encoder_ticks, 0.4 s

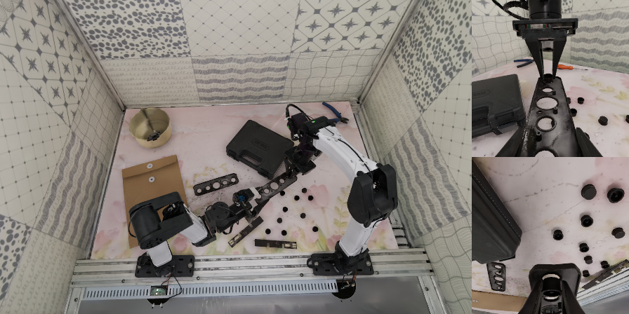R joints 22 103 89 -77 -13 77, 289 -146 130, -12 21 -97, -82 -57 -1, 20. L joints -62 99 17 77 -6 4, 205 -33 128, 57 -82 -7, -82 -57 -5, 49. Camera -139 38 977, 51 2 -86, -1 -100 -2
2302,3219,3056,1172,1897,2920,20,1345,3171,2247,2928,1975,2094,49

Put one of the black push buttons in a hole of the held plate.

2300,3230,3058,1172,1899,2920,16,1346,3169,2247,2929,1976,2094,25
